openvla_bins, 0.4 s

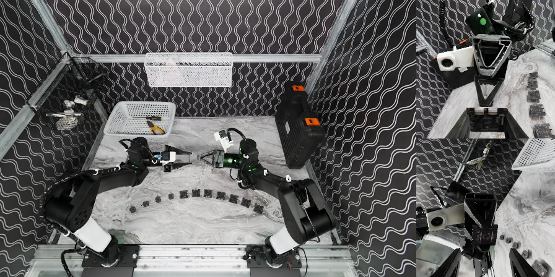R -25 76 774, -99 -8 13, 12 15 98, 56. L -78 79 779, 100 -1 4, 2 98 -20, 37. Camera 879, 0 -63 -78

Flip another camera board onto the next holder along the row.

146 126 144 143 156 108 156 111 135 130 106 93 128 86
